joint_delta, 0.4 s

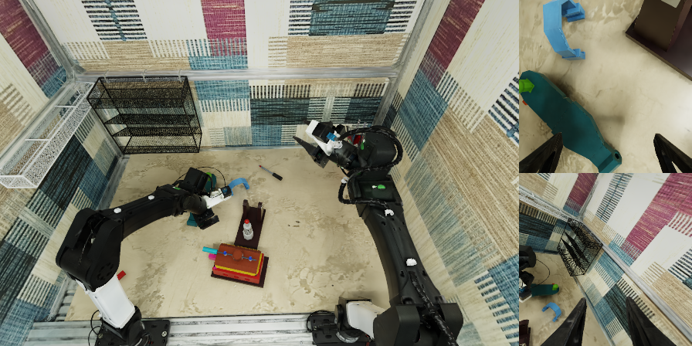R joints 0 69 69 5 -48 -31, 363 -179 446, 67 74 4, 60 -57 56, 43. L joints -27 102 68 -29 0 41, 375 115 76, 38 -20 -90, -87 -42 -27, 93. Camera -122 -65 881, 63 0 -77, -3 -100 -2

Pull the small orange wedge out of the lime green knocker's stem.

R500500500500500500499 L542459369701477321500
